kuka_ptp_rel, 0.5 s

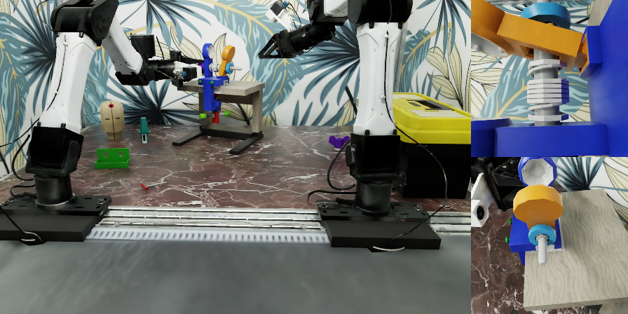R joints 8 100 89 -27 -50 -29, 444 -115 281, 38 83 -40, 89 -44 -6, 43. L joints -10 119 76 46 49 90, 520 78 240, 50 -87 2, 3 -1 -100, 26. Camera -658 -73 354, 95 4 -32, 4 -100 0

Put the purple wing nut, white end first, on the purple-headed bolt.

R: PTP_REL {A1 -2.15, A2 5.63, A3 6.24, A4 -7.69, A5 8.36, A6 -10.53}
R: GRIP(41.7)
L: GRIP(15.1)
